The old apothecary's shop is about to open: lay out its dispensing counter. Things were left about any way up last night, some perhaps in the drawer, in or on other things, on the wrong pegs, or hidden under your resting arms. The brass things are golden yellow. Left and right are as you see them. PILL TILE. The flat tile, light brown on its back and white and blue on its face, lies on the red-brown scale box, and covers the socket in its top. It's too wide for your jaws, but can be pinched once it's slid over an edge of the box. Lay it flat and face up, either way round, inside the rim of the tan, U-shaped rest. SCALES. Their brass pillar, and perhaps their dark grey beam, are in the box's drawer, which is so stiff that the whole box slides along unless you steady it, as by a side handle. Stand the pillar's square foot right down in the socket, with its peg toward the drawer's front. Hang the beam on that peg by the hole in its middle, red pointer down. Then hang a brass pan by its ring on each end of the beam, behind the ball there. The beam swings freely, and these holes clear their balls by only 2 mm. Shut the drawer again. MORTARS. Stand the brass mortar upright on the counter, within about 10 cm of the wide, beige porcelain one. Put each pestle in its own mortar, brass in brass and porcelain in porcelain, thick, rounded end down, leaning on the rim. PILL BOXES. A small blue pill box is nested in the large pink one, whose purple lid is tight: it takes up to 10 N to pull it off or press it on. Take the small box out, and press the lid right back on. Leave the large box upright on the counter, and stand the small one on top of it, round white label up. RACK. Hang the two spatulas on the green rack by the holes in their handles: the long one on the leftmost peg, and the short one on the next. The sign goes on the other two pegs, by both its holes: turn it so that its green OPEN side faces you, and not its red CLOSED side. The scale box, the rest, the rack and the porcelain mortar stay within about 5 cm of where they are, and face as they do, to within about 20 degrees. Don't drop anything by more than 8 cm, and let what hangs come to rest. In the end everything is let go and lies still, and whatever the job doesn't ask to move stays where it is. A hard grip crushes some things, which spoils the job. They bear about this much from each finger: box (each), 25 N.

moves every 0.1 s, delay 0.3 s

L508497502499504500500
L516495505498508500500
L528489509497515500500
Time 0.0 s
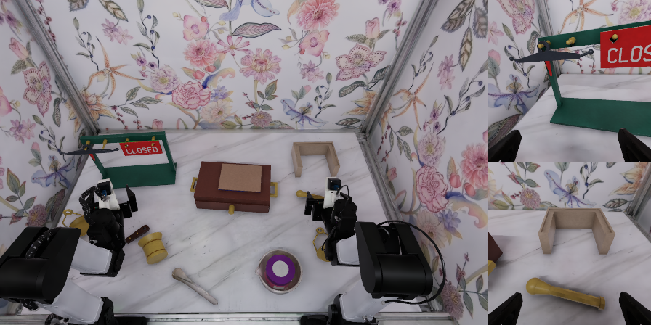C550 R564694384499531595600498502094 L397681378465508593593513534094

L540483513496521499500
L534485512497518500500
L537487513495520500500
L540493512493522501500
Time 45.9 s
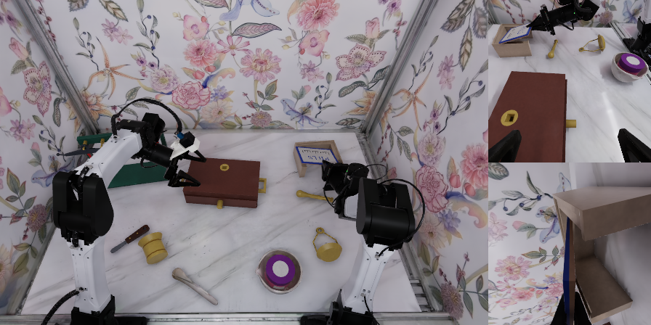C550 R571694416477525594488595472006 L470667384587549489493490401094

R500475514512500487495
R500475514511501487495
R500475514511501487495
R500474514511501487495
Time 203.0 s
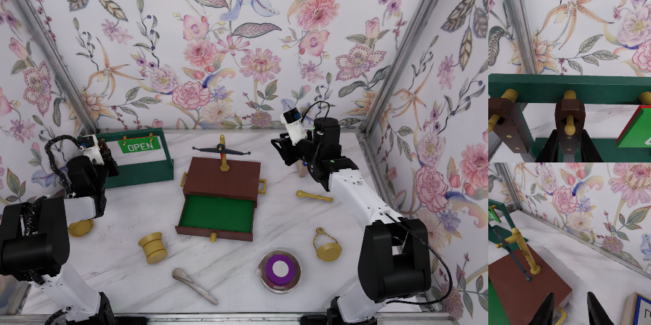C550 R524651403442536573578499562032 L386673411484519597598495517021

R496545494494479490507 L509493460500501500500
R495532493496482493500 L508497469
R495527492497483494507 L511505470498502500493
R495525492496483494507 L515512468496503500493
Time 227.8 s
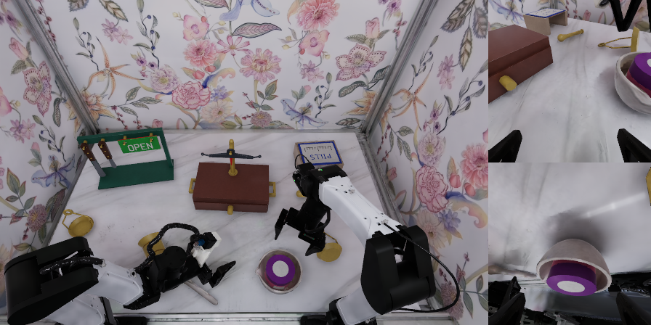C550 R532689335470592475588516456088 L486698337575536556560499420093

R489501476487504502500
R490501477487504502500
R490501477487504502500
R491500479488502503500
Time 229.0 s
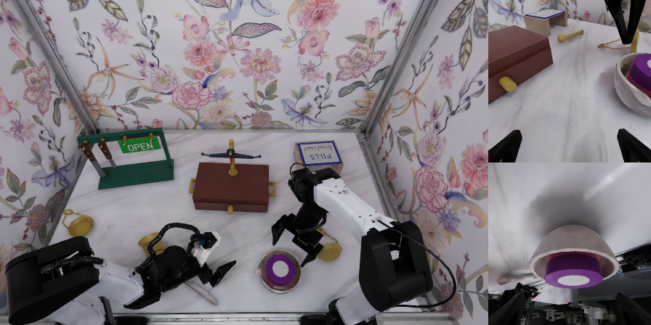C550 R530690330469589466576502435088 L487698337575536556560499420093

hold
hold
hold
hold
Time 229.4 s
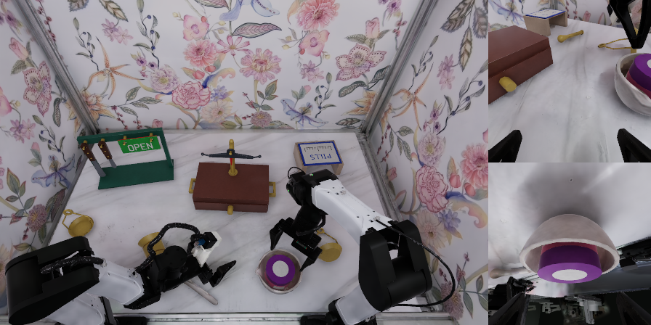C550 R528690327467586461579502438088 L487698337575536556560499420093

R499504499500501500500
R498508498
R497511498500502501500
R495511501502502501500
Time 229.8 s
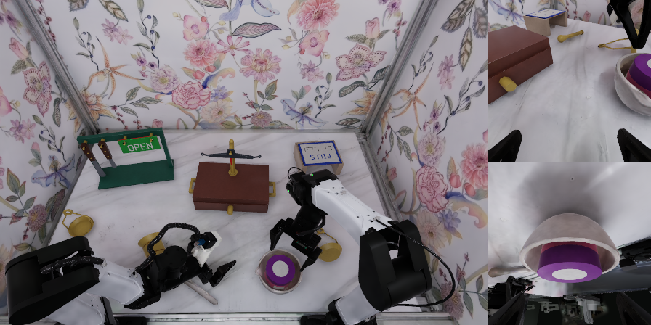C550 R528690326467586461579503439088 L487698337575536556560499420093

R494509503503502501500
R494508504503502501500
R494507504503502501500
R494507504503503501500
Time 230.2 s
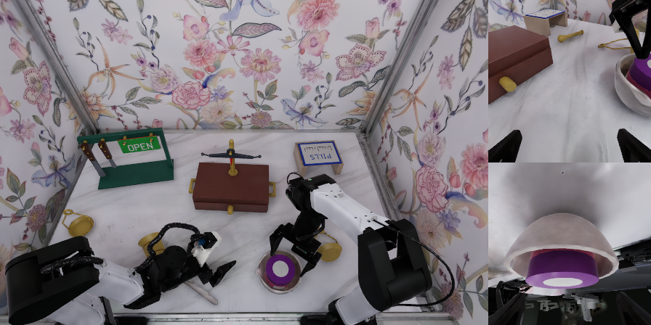C550 R528693324467585458579501439088 L487698337575536556560499420093

R494507503503503501500
R494507503503503501500
R495507503503502500500
R495507503503502500500
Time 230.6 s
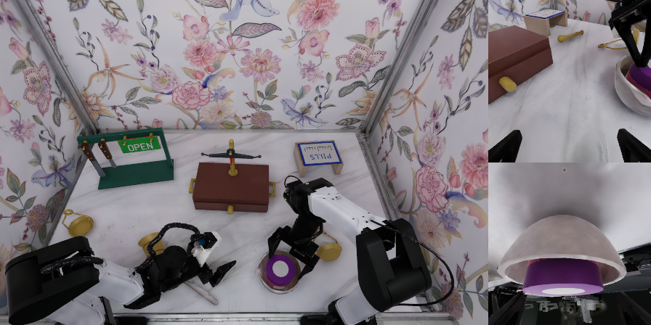C550 R527695323467585458580501439088 L487698337575536556560499420093

R497507503503502499500
R498509502503502499500
R500511500503502497500
R502512499502502496500
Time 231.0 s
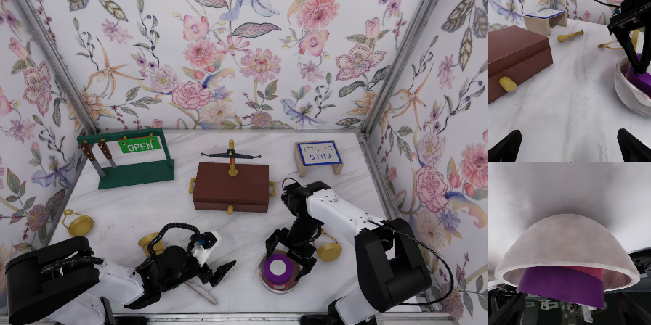C550 R525697322465584459579503439088 L487698337575536556560499420093

R504510499501501495500
R505509499501501494500
R506509499501501493500
R507509499500501493500
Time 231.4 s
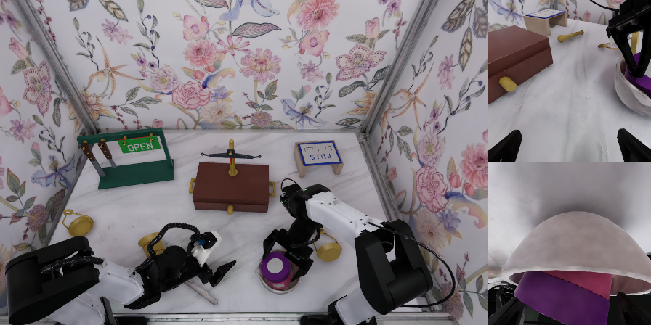C550 R523697323461583460578508438088 L487698337575536556560499420093

R508509500500501494500
R508509500500501494500
R508508500500501494495
R508508500500501494495
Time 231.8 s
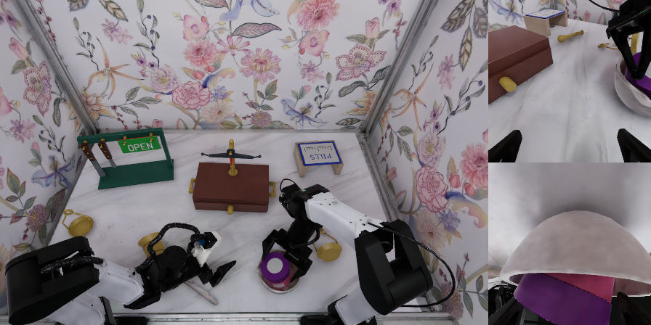C550 R522698322461583461578508438088 L487698337575536556560499420093

R508508499500501494495
R509508499500501493500
R509508498500501493500
R509508498500501493500
R509508498500501493495
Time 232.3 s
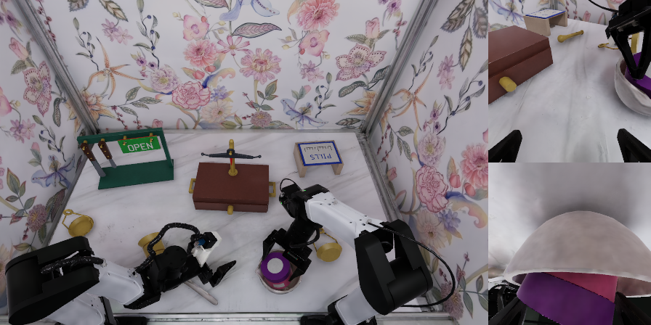C550 R522698323460583461578509438083 L487698337575536556560499420093

R509508498500501493495
R510508498499501493494
R510508498499501492494
R510508498499501492495
R510509498500501492494
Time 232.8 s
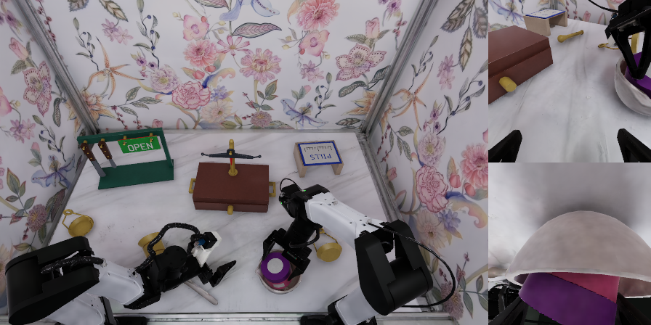C550 R522698323460583461578509438080 L487698337575536556560499420093

R510509499500501492495
R510509499500501492494
R510509499500501492494
R510509499500501492495
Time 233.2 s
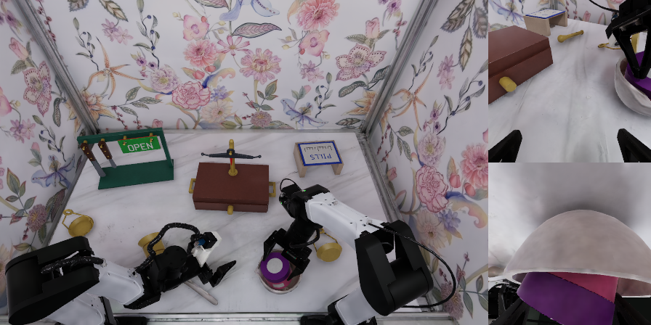C550 R522697323460583461578509438076 L487698337575536556560499420093

R510510500500501492494
R510510500500501492495
R510510500500501492495
R510510500500501492507
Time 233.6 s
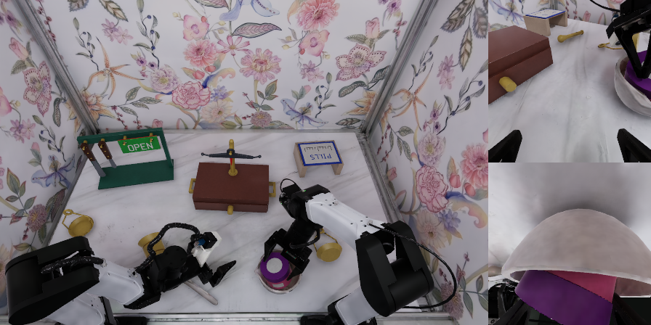C550 R522697322459583461578509438074 L487698337575536556560499420093

R510510500500501492500
R510510500500501492500
R510510500500501492500
R510510501500501492500
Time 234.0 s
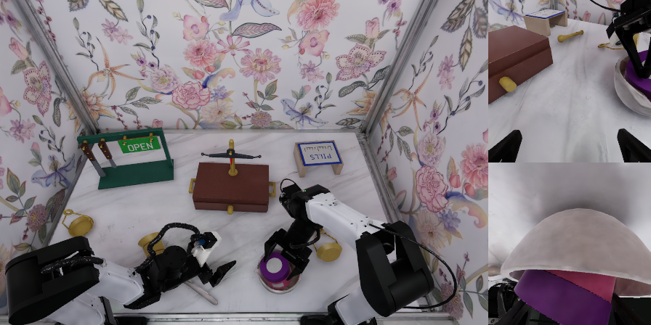C550 R522697322459583461578509438072 L487698337575536556560499420093

R510510500500501492500
R510510500500501492500
R510510500500501492500
R510510500500501492500
R510510501500501492500
R510511501500501492500
R510510501500501492500
R510510501500501492500
R507506500500500495500
R504502500500500497500
R503500500500500498514
R501497500500500500507
R502496502501500499508
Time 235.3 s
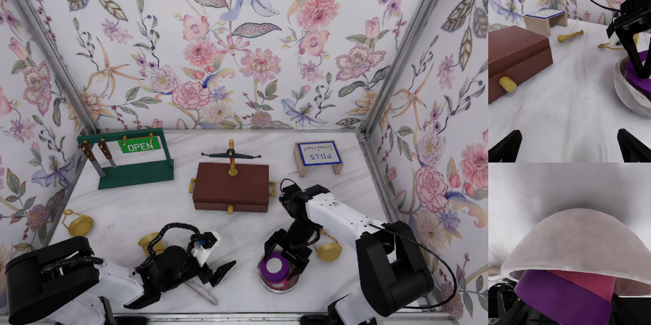C550 R522697322459583461578509438072 L487698337575536556560499420093

R501494503
R502493505501501500507
R503492507502501499505
R504491509502500498506
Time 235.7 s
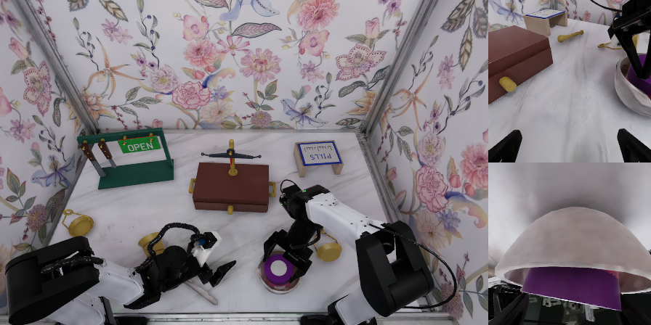C550 R523697321461583460578507438083 L487698337575536556560499420093

R505490511503500498500
R506491512503500498500
R508492512503501498500
R508492512503500498500
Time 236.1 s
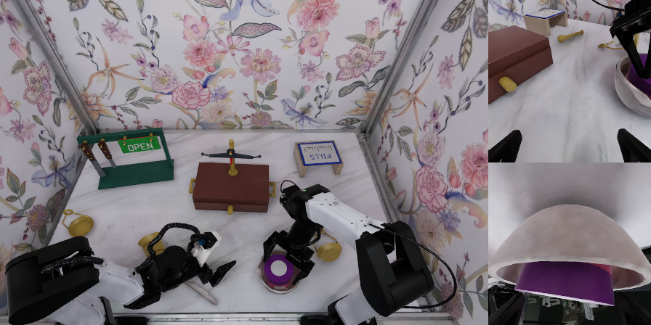C550 R524697321463583458579504438091 L487698337575536556560499420093

R508492512503500497500
R505493511503500498500
R503494509503500499500
R502495508503500500500
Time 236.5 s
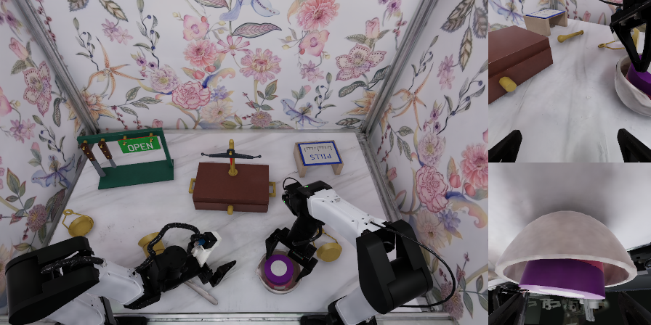C550 R526696322465584459578502438091 L487698337575536556560499420093

R501495508503500501500
R501494508503500501500
R500494508503500501500
R500495507503500501500
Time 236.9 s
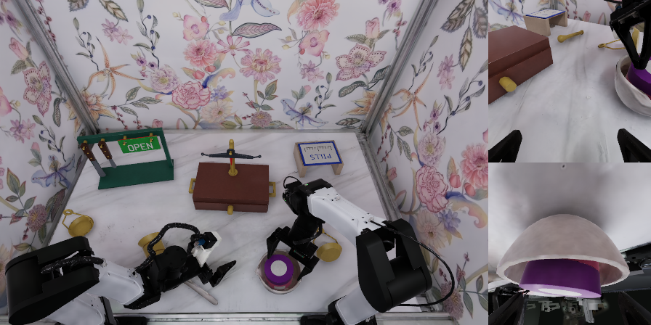C550 R527695323467585459579501438091 L487698337575536556560499420093

R500497504
R500499502
hold
hold
